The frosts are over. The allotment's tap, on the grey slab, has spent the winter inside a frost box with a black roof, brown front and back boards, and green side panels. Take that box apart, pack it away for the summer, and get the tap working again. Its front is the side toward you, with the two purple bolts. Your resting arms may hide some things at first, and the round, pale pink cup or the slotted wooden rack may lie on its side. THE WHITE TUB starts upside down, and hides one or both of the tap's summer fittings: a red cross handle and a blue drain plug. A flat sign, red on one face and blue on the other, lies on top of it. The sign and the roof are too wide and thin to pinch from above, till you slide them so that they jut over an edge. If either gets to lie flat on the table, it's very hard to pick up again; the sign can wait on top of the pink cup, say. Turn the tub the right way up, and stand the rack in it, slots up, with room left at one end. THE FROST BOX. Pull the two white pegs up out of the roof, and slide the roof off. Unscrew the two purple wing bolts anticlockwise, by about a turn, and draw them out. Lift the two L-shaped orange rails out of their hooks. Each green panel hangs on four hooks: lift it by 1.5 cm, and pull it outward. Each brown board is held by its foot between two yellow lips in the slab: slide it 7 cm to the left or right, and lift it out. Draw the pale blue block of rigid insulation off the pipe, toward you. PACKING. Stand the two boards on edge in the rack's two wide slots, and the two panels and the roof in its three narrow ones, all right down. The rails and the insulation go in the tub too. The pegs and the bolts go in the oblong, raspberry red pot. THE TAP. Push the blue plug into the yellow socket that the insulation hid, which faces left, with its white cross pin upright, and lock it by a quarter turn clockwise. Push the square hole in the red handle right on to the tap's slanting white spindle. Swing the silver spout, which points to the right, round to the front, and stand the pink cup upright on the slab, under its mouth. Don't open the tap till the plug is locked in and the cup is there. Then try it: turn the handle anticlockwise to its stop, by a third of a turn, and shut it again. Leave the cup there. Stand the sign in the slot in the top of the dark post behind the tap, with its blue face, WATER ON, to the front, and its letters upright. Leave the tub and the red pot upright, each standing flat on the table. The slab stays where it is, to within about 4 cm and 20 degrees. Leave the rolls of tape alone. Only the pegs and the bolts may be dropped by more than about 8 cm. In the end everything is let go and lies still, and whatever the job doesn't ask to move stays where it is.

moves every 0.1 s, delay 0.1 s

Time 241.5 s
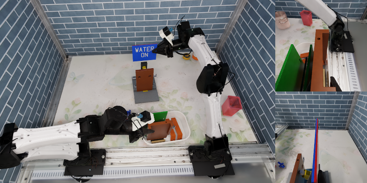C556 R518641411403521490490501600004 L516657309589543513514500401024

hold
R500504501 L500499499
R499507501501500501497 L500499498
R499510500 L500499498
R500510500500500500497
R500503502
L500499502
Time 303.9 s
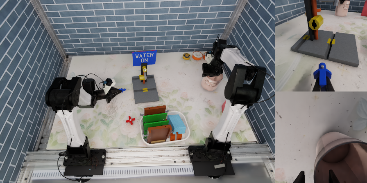C556 R603686403502597523600498497035 L475694387590523538539501408008

R497513502497499502500 L543482535501522486493
R497512502497499501500 L531482525501517489493
R497512502498499501500 L523482520502514492493
R498510502 L515487511501510495493
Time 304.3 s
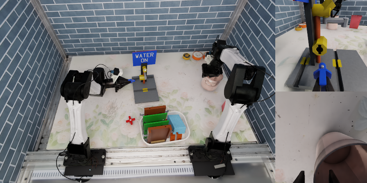C556 R603688403502598521600499497035 L489689401598509518518500402008

R499505502 L511491508501507496493
R499501502 L506496503500504498493
L503498500
L502498500
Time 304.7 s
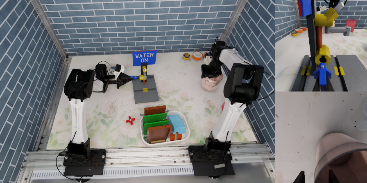C556 R603689404501598520600499497035 L491687402599507512512500401008

L501498501
L501498501
L501498501
L501498501
L501499501
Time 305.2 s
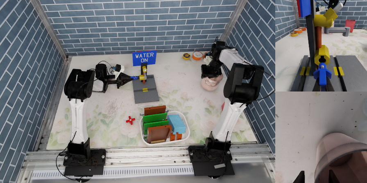C556 R603690404501598520600499497035 L491687402599506512512499401008

hold
hold
hold
hold
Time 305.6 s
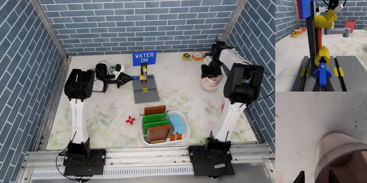C556 R603690404501598520600499497035 L491687403599506512512500401008

R500500499499500500476 L503500501
R499500497498500500476 L505500501
R499497495497500501477 L507501501
R499493491496500501488 L507501500
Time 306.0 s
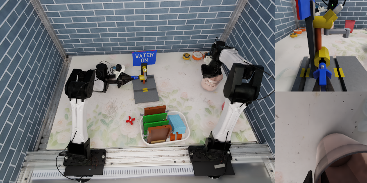C556 R603689404501598520600500497008 L492687402599506511511500401008

R496482492498499500500 L504502501
R492470496501499499500 L501501503
R473467488502495499500 L499501504
R454468477501492499497 L499501504
